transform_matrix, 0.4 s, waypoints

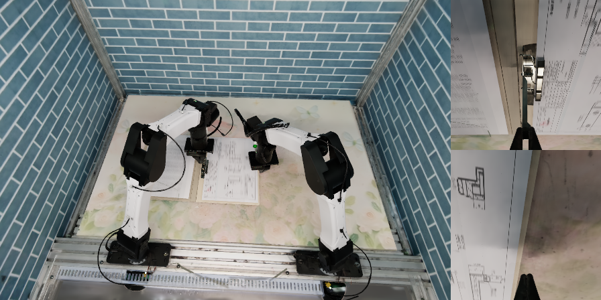R 328 -100 33, -1 -1 -100, 16 -99 1, 0. L 336 132 75, -14 1 -99, -1 -100 -1, 6. Camera -181 3 906, 56 4 -82, 5 -100 -1
right matrix: 0.987 0.160 -0.014 0.328 0.160 -0.987 -0.010 -0.100 -0.015 0.008 -1.000 0.033; gripper: 0.000
left matrix: 0.989 -0.007 -0.144 0.336 -0.005 -1.000 0.011 0.132 -0.144 -0.010 -0.989 0.075; gripper: 0.006

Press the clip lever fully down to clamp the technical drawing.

right matrix: 0.988 0.156 -0.013 0.329 0.156 -0.988 -0.005 -0.100 -0.013 0.003 -1.000 0.033
left matrix: 0.999 -0.008 0.034 0.324 -0.009 -1.000 0.006 0.132 0.034 -0.006 -0.999 0.061; gripper: 0.000
